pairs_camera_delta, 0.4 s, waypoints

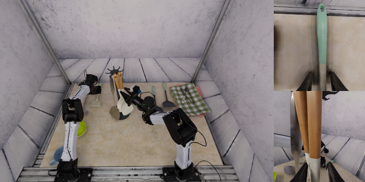R -82 0 833, -79 -59 18, 58 -61 55, 30. L -340 7 1170, 7 17 98, 100 -6 -6, 30. Camera 891, 0 -67 -74

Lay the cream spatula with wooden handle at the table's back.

R: position x=+0 y=+0 z=+1 rotation rx=+0.0 ry=+0.1 rz=+0.0 grip=-4 | L: position x=+1 y=-2 z=-1 rotation rx=+0.5 ry=+0.2 rz=-0.1 grip=+1
